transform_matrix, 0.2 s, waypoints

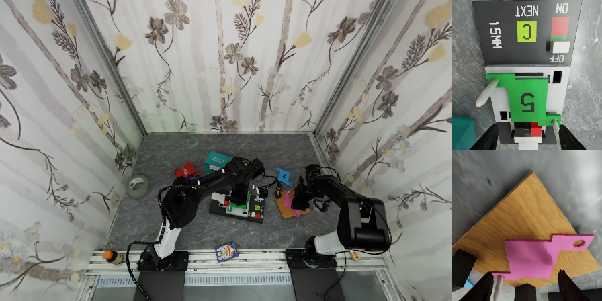R 247 -300 42, 12 18 -98, -88 48 -2, 67. L 237 -18 113, 0 -2 -100, -98 22 0, 65. Camera -130 52 908, 63 -1 -78, -2 -100 0
right matrix: -0.461 -0.880 0.116 0.247 -0.861 0.475 0.178 -0.300 -0.212 -0.018 -0.977 0.042; gripper: 0.067
left matrix: -0.218 -0.976 -0.003 0.237 -0.976 0.218 -0.021 -0.018 0.022 -0.002 -1.000 0.113; gripper: 0.065

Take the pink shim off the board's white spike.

right matrix: -0.474 -0.875 0.094 0.239 -0.857 0.483 0.178 -0.300 -0.201 0.004 -0.980 0.023; gripper: 0.068
left matrix: -0.218 -0.976 -0.004 0.237 -0.976 0.218 -0.020 -0.018 0.021 -0.001 -1.000 0.113; gripper: 0.064
